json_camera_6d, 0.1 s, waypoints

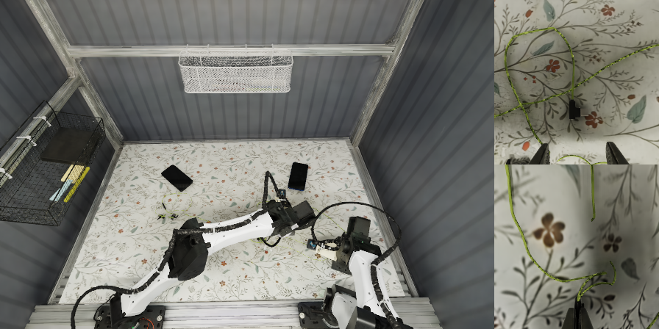R 309 314 846, 7 38 92, 32 -88 34, 4. L 110 211 892, 5 16 99, 100 6 -6, 43. Camera 882, -1 -64 -77
{"right": {"position": [0.309, 0.314, 0.846], "rotation": [-0.945, -0.270, 0.186, 0.320, -0.883, 0.342], "gripper": 0.004}, "left": {"position": [0.110, 0.211, 0.892], "rotation": [0.073, -0.985, 0.159, 0.996, 0.063, -0.063], "gripper": 0.043}}

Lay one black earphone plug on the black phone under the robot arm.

{"right": {"position": [0.308, 0.314, 0.846], "rotation": [-0.943, -0.274, 0.192, 0.326, -0.878, 0.349], "gripper": 0.000}, "left": {"position": [0.116, 0.212, 0.910], "rotation": [0.077, -0.984, 0.163, 0.996, 0.067, -0.067], "gripper": 0.044}}
